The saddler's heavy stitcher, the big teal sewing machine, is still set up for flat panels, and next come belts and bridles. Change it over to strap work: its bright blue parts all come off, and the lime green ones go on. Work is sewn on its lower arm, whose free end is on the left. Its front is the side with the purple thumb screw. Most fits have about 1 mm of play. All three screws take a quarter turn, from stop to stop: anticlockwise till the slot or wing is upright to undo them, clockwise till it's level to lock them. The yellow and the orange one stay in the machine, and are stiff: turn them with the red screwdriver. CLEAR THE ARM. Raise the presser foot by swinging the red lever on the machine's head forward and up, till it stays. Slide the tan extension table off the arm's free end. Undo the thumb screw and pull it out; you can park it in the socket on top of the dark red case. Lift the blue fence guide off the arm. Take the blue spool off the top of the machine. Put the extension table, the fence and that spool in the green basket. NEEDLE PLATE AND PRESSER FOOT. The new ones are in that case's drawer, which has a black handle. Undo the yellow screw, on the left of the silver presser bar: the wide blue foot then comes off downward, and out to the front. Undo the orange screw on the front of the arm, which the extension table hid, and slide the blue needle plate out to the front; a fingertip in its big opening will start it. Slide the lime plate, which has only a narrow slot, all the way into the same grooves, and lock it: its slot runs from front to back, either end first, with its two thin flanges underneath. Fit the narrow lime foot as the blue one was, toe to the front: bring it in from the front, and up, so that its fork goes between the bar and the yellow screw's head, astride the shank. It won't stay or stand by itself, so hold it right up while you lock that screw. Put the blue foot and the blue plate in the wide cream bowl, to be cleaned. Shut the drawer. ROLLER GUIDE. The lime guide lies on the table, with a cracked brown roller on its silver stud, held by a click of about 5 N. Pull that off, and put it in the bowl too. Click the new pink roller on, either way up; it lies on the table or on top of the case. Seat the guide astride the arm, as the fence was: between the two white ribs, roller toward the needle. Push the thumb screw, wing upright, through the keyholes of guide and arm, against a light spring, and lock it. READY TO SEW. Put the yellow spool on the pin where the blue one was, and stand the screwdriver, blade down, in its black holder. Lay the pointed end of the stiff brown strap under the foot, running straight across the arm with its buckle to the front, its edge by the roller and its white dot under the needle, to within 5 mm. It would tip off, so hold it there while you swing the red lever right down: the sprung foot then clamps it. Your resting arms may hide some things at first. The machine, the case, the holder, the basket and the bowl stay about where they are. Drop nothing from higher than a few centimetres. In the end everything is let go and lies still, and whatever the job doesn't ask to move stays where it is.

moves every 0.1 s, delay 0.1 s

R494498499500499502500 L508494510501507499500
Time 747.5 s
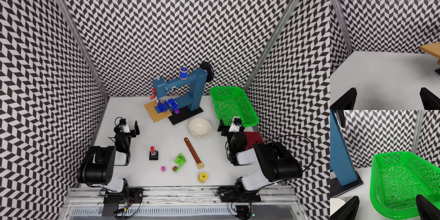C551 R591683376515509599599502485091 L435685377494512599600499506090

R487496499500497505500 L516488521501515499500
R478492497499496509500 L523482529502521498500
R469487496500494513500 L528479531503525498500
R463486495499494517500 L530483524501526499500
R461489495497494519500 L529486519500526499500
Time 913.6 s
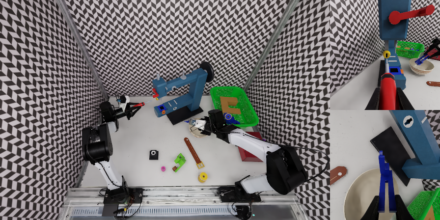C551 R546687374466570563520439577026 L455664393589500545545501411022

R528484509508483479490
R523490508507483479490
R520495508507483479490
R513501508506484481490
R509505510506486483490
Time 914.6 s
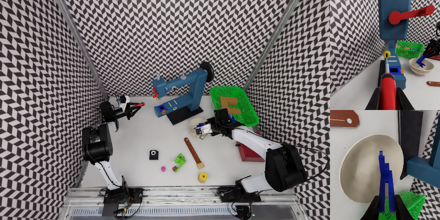C551 R556693373476578558473438573026 L455664393589500545545501411022

R502504512504501500490
R501503513505501500490
R502503513505501500490
R502502512504501500490
R502499512504501500490
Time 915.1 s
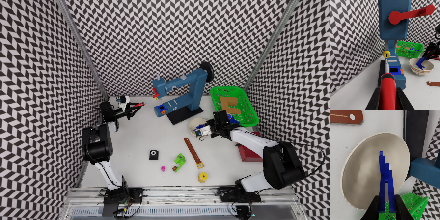C551 R557697373477578558472438573026 L455664393589500545545501411022

R502496512504501501490
R502496512504501501490
R502496511504501501490
R502496510503501501490
R502496509
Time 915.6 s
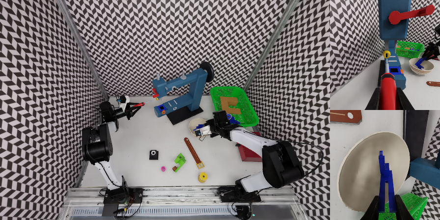C551 R556697374476577559472436572026 L455664393589500545545501411022

R502497507
R500496505
R499495504
R499495503
R499496502
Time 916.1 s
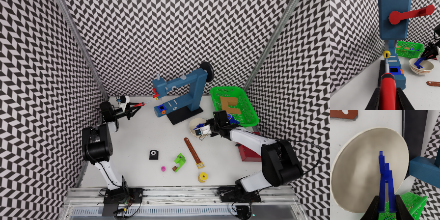C551 R557697375477577560473436572026 L455664393589500545545501411022

R499496502
R499497502
R499498501
hold
hold
hold
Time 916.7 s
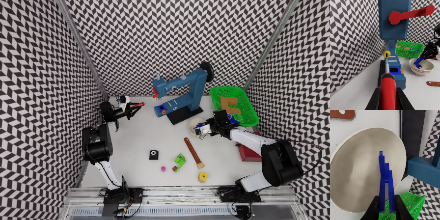C551 R557697376477576561473435571026 L455664393589500545545501411022

R500504499
R499507499
R499510499
R500513498
R500516497
R500518495
R501518494
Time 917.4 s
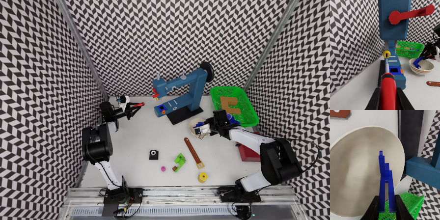C551 R557697377476575562473434570026 L455664393589500545545501411022

R501515493
R501511494
R501510494
R501510493
R501511493
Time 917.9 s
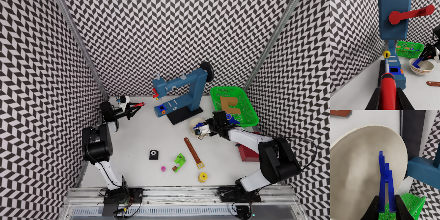C551 R557699377476575562473434570026 L455664393589500545545501411022

R501509494
R500506496
R500502498
hold
hold
